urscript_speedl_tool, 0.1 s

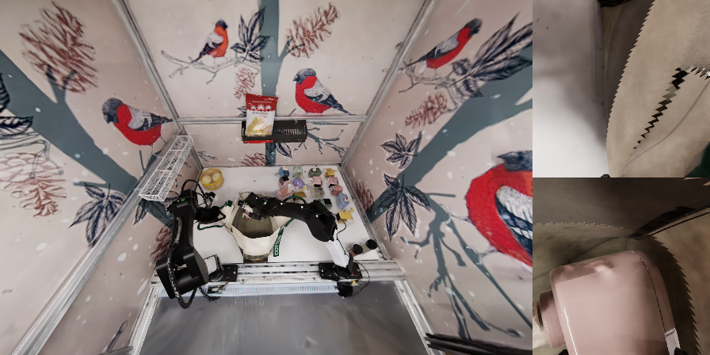R -76 823 438, -30 85 43, 32 -34 88, 57. L -228 710 339, 53 81 27, 84 -54 -3, 10. Camera 884, 0 76 65, 100 0 0

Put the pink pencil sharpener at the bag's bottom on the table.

speedl(in_tool([0.045, 0.027, -0.184, 0.00, 0.00, 0.00]), a=5) # right
rq_move(207) # right
speedl(in_tool([-0.004, 0.000, 0.000, 0.00, -0.02, 0.04]), a=5) # left
rq_move(241) # left
